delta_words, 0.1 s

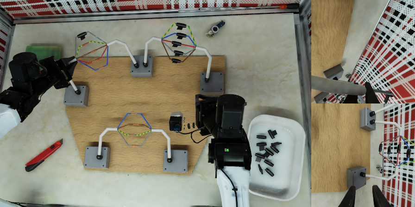R 16 776 213, -36 64 68, 2 -72 69, 25. L -389 790 373, 36 59 72, -30 -66 69, 10. Camera 942, -14 95 26, 99 14 0

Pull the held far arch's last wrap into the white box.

R left 35 up 9 away 27 tipaway 5 ccw 2 tipleft 2 open 1 L right 0 close 10
